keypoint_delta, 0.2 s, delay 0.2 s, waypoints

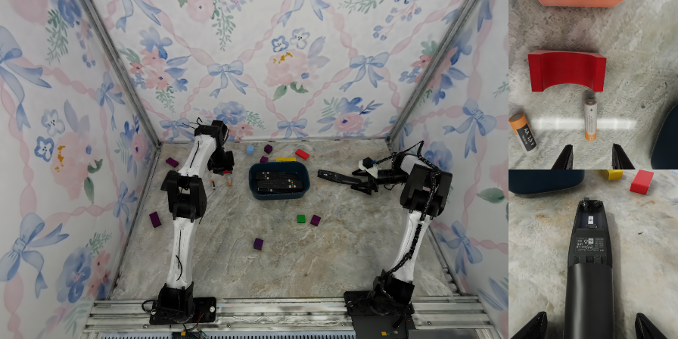R 410 864 594, -83 50 26, 29 -1 96, 66. L -136 816 612, 15 98 9, 98 -16 13, 32. Camera 882, -2 80 61, 100 2 0

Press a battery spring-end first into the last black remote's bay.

R501500500501499503498500495 L501499499493502501502500502
